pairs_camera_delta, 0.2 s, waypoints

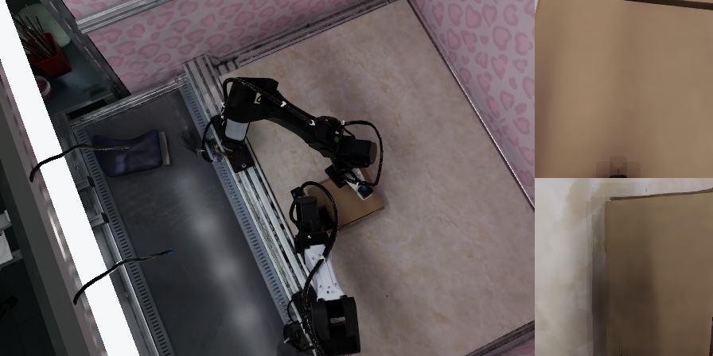R 158 111 1365, 27 -23 93, 81 -46 -35, 0. L 249 17 1352, 34 56 76, -83 56 -5, 0. Camera 1386, 0 -22 -98

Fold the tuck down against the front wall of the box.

R: position x=+8 y=-5 z=+3 rotation rx=+1.3 ry=+2.8 rz=-0.2 | L: position x=-8 y=-2 z=+13 rotation rx=+1.3 ry=-2.2 rz=+0.5
